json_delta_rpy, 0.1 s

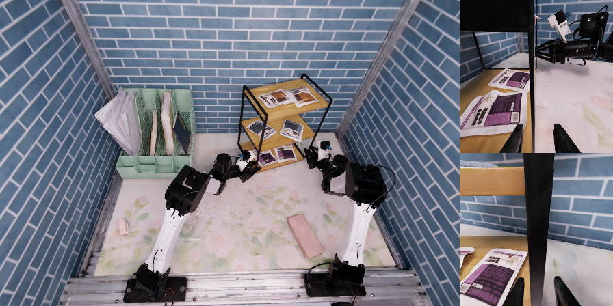R 563 -344 78, 94 33 -8, 33 -94 0, 31. L 467 -78 78, 33 -94 -10, -94 -33 0, 29. Camera -141 80 898, 64 -4 -77, -3 -100 2

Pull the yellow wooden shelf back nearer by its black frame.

{"right": {"rotation": {"roll": 0.1, "pitch": 0.1, "yaw": 0.1}, "grip": 0.36}, "left": {"position": {"x": -0.4, "y": 0.1, "z": -0.3}, "grip": 0.34}}
